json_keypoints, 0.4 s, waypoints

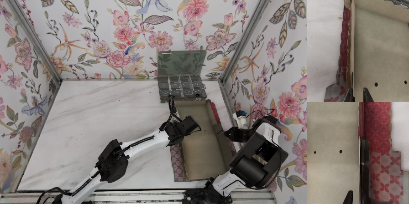R 257 -460 104, 50 32 -81, -3 -92 -38, 13. L 327 -229 91, 62 -28 -73, -1 -93 36, 14. Camera -108 -28 900, 60 -8 -79, -11 -99 2
{"right": {"points": [197.1, -498.2, 200.4, 257.1, -444.3, 110.0, 256.3, -475.0, 97.2]}, "left": {"points": [253.0, -195.1, 178.9, 327.0, -244.9, 96.9, 327.2, -213.5, 84.9]}}

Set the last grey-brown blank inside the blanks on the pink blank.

{"right": {"points": [195.3, -501.5, 214.3, 255.9, -449.0, 123.7, 255.2, -478.0, 111.8]}, "left": {"points": [251.2, -189.8, 193.8, 324.6, -239.1, 111.0, 325.1, -208.6, 99.7]}}
